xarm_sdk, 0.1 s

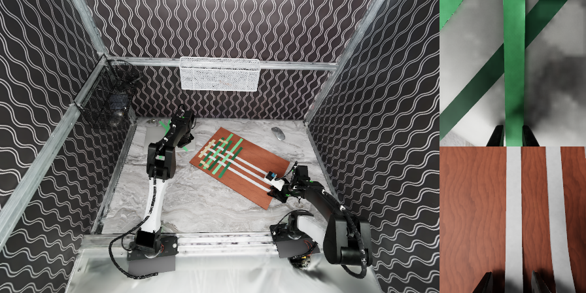R 190 -255 26, 36 43 -83, 76 -65 -1, 34. L 519 185 29, 24 19 -95, 56 -82 -2, 17. Camera -142 83 885, 59 -11 -80, -12 -99 4
right.set_servo_cartesian([189.6, -255.5, 26.1, -179.4, -34.4, 49.2])
right.set_gripper_position(310)
left.set_servo_cartesian([519.3, 185.4, 29.2, -178.8, -17.4, 34.0])
left.set_gripper_position(157)

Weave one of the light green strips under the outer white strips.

right.set_servo_cartesian([189.7, -255.3, 26.1, -179.4, -34.5, 49.2])
right.set_gripper_position(312)
left.set_servo_cartesian([526.1, 186.7, 27.3, -179.4, -18.9, 34.7])
left.set_gripper_position(67)
